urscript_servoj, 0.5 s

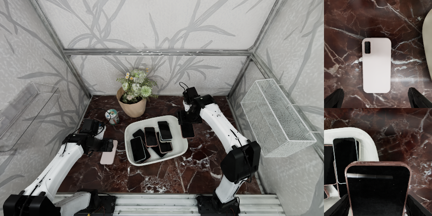R joints 21 103 99 -69 -1 14, 372 -162 189, 27 11 -96, 12 -99 -9, 72. L joints -3 70 50 -52 -1 -2, 258 295 114, 33 1 -95, -1 -100 -1, 87. Camera -60 -28 847, 62 0 -78, 0 -100 0
servoj([0.3620, 1.7994, 1.7338, -1.2067, -0.0115, 0.2524]) # right
rq_move(47) # right
servoj([-0.0439, 1.2170, 0.8811, -0.9020, -0.0194, -0.0325]) # left
rq_move(2) # left

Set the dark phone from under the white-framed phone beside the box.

servoj([0.1745, 2.0048, 1.9174, -1.3674, 0.0181, 0.9648]) # right
rq_move(93) # right
rq_move(0) # left
